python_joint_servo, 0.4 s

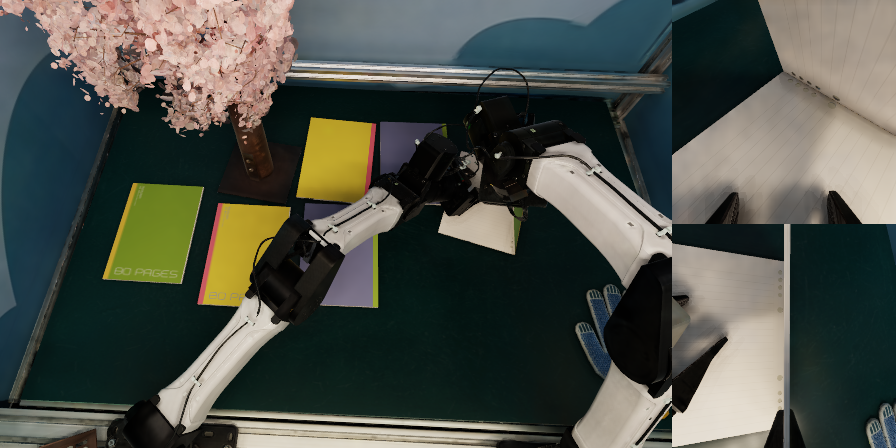R joints 19 114 95 -60 32 28, 427 -251 121, 34 -44 -83, -28 -89 36, 2. L joints -40 165 138 -1 23 11, 506 -214 16, 36 -82 -45, -91 -41 2, 53. Camera 5 54 781, 46 2 -89, 5 -100 1
right.servo_j([0.333, 1.988, 1.656, -1.047, 0.558, 0.495])
right.gripper.move(0.002)
left.servo_j([-0.694, 2.884, 2.401, -0.019, 0.408, 0.183])
left.gripper.move(0.053)

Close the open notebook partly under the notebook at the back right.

right.servo_j([0.331, 1.977, 1.649, -1.029, 0.568, 0.500])
right.gripper.move(0.000)
left.servo_j([-0.695, 2.875, 2.379, 0.003, 0.401, 0.189])
left.gripper.move(0.054)
